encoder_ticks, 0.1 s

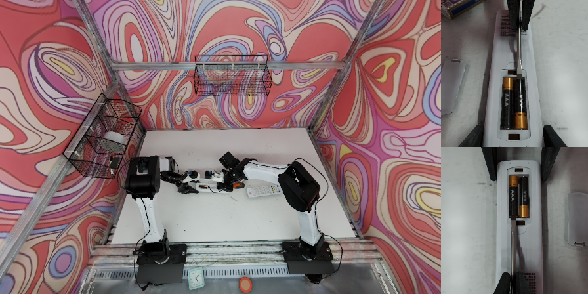R joints 45 118 80 -28 -21 -36, 294 65 43, 3 52 -85, 100 -9 -1, 4. L joints 2 119 63 -45 54 103, 309 180 16, -8 -81 -58, -100 9 2, 50. Camera -141 57 891, 64 -1 -77, -2 -100 -1
2559,3390,2955,1726,1813,1633,4,2067,3407,2770,1535,2657,3217,50

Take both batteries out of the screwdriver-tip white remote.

2575,3398,2932,1825,1772,1636,0,2066,3404,2766,1539,2651,3216,9
